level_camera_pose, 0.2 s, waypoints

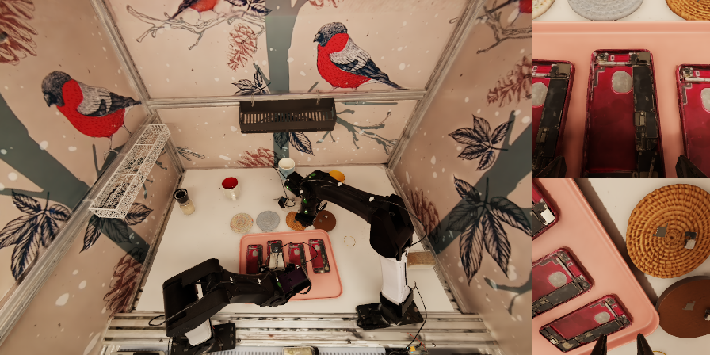R 124 756 439, 0 100 0, 47 0 88, 21. L 2 832 300, -4 72 70, 100 1 5, 78. Camera 863, -3 74 67, 100 4 0
R531689360500600500547500588021 L501708325496572570600501505078

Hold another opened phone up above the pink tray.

R531689360500600500547500588022 L500709325495572570600501506078
